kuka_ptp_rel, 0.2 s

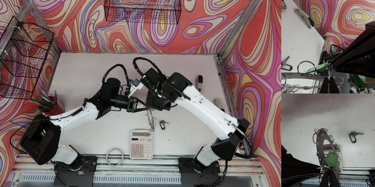R joints 50 91 98 -82 3 58, 216 -69 239, 19 16 -97, -15 -97 -19, 2. L joints -37 84 48 13 57 -36, 216 -36 220, -12 -97 -21, -55 -12 82, 1. Camera -123 -5 932, 50 0 -87, 1 -100 1

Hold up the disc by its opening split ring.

R: PTP_REL {A1 -0.06, A2 0.05, A3 0.00, A4 -0.05, A5 0.03, A6 -0.05}
R: GRIP(0.0)
L: PTP_REL {A1 0.48, A2 1.12, A3 0.09, A4 1.25, A5 1.29, A6 1.74}
L: GRIP(0.0)
